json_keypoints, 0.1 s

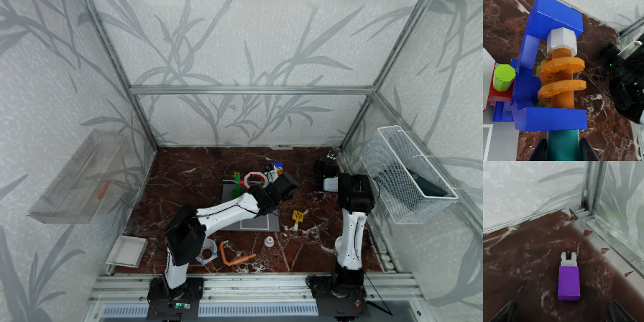R 585 -428 25, 80 -47 -37, -51 -86 1, 72. L 328 -111 193, 68 -38 -63, -2 -86 50, 23. Camera -111 61 894, 64 -1 -77, -1 -100 0
{"right": {"points": [489.5, -371.4, 69.9, 608.5, -388.4, 24.7, 562.2, -467.3, 25.2]}, "left": {"points": [246.4, -65.0, 268.3, 327.8, -129.3, 204.2, 328.7, -92.0, 182.4]}}

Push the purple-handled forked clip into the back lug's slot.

{"right": {"points": [489.3, -372.0, 68.8, 607.8, -389.6, 22.9, 561.7, -467.7, 23.6]}, "left": {"points": [249.7, -66.6, 264.5, 332.8, -119.5, 195.3, 333.4, -102.1, 185.5]}}
